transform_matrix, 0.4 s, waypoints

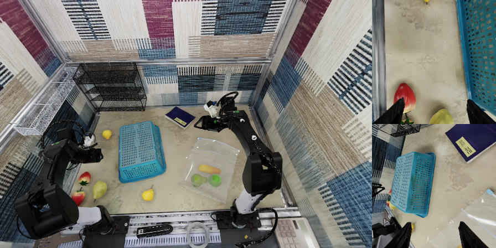R 394 -155 218, 32 71 -63, 29 -70 -65, 60. L 283 400 136, 32 1 -95, 4 -100 0, 79. Camera -110 -75 883, 62 -1 -79, -4 -100 -2
right matrix: 0.903 0.290 0.318 0.394 -0.025 -0.702 0.712 -0.155 0.429 -0.650 -0.627 0.218; gripper: 0.060
left matrix: 0.945 0.041 0.324 0.283 0.040 -0.999 0.012 0.400 0.325 0.002 -0.946 0.136; gripper: 0.079

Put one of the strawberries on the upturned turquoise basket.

right matrix: 0.903 0.289 0.317 0.394 -0.024 -0.703 0.711 -0.155 0.429 -0.650 -0.628 0.218
left matrix: 0.936 0.289 0.201 0.229 0.283 -0.957 0.057 0.446 0.209 0.004 -0.978 0.118; gripper: 0.080
